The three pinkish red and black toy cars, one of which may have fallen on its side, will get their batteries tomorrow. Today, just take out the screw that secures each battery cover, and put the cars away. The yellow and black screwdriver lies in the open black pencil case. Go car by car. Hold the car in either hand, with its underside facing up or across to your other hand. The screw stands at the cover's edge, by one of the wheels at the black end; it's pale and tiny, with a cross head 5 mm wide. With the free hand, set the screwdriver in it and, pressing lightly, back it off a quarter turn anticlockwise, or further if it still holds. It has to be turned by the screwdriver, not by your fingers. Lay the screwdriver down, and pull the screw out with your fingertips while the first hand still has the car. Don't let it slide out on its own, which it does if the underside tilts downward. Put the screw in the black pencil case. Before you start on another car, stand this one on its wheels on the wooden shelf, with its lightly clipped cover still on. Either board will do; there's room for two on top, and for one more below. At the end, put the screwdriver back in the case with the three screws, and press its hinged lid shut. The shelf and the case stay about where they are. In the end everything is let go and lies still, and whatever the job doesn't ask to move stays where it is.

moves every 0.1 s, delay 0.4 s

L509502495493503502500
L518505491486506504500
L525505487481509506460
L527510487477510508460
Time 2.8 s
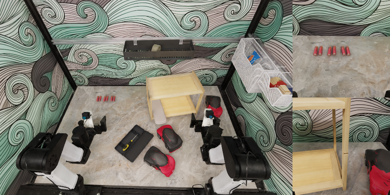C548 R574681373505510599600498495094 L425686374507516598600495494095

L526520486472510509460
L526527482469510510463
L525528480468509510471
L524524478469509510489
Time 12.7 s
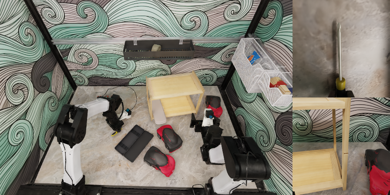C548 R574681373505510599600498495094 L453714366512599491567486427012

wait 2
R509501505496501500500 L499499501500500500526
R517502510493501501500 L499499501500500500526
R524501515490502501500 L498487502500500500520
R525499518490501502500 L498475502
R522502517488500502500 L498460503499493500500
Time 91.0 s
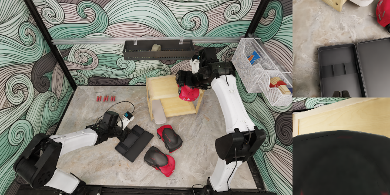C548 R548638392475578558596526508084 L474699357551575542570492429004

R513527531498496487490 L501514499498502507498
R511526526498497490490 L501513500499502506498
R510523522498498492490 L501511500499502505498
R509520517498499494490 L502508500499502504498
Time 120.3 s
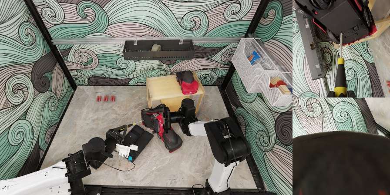C548 R501665354401503490508584446084 L474657340550517585474597495015

L499509508
L499510506
L499511503
L501512500
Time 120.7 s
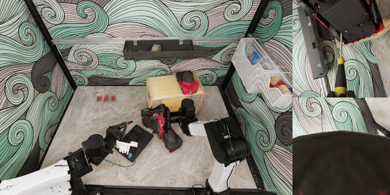C548 R501665354401503490508584446084 L474656343550515585476597497015

L501512499499502503490
L500513499499501503490
L499513499499501503490
L499512499
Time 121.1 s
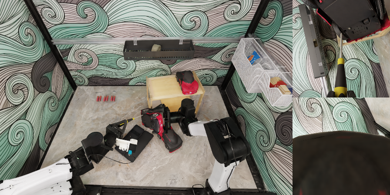C548 R501665354400503491507583445084 L474655345550513585477597498015

L500508500
L500503500
hold
hold
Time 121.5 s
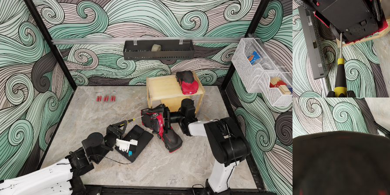C548 R501665354400503491507583445084 L474657344551515585475597498015

hold
hold
hold
hold
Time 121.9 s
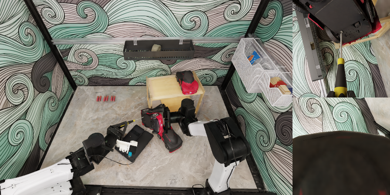C548 R501666354400503491507583445084 L474658344551516585474597498015

L499500501
L498501502499499500490
L498501502
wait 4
L501501499
L502501498
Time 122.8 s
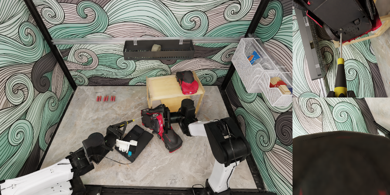C548 R501665354400503491507583445084 L473658345550516585474597497015

L502501498
L501501499
hold
hold
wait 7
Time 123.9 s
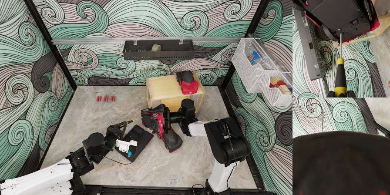C548 R501665354400503491507583445084 L473659345550516585474597497015

L500498500
L501498500
L501498500
L500497500
L500497500
L500497500
L500496500
L500497500
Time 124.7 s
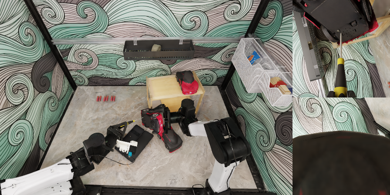C548 R501665354400503491507583445084 L473659344550517585474596496015

L500497500
L500498500
L500498500
L500498500
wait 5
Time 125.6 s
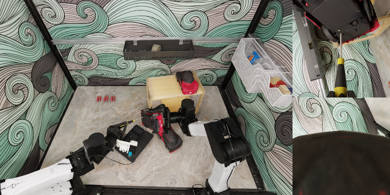C548 R501665354400503491507583445084 L473659344550517585474596496015

R498500498500498500490
R496500496
R494500495500497500490
R494500496
R496500498
R498500499
R498500498
R498500498
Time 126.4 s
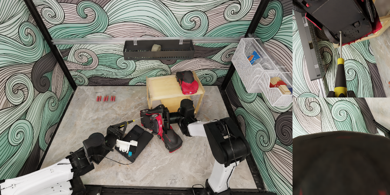C548 R500665353401503489508583445084 L473659344550517585474597496015

R498500499
R499500498
R499500498
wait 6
L501500500493499495490
L501500500486497491490
L501501500481495488490
L502502500478494486490
L503502500476493484490
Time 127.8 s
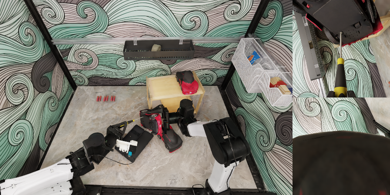C548 R500665353401503490508583445084 L473659345550517585474597496015

L503502500475493483490
L503503499475492483490
R499500498 L503503498475493482490
R499500498 L504503497474493482490
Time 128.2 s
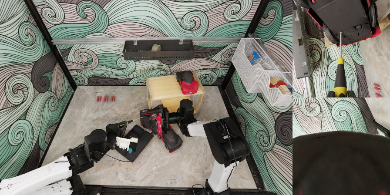C548 R499665353401503490508583445084 L473658345547528584486596476015

L504503498474494482490
L504503498474494482490
L504503498474494482490
L504503497474494482490
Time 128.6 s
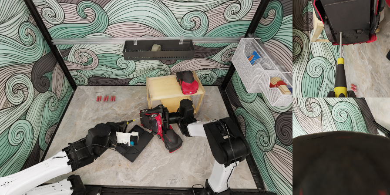C548 R499665353401503490508583445084 L474658344545541580503589454015

L504503497474494482490
L504503497474494482490
L505503497474494483490
L505503498474493483490
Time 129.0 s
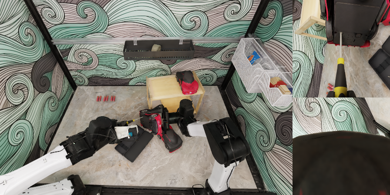C548 R499665353401503490508583445084 L474658344546552572520573434015

L505503498474493483490
L505503498474494483490
L505503498474494483490
L505503497475494483490
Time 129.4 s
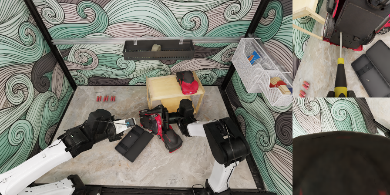C548 R499665353401503489508583445084 L474657344549560563534554423015

L505502497475494483490
L505502497475494484490
L506502498474494484490
L506502498474495484490
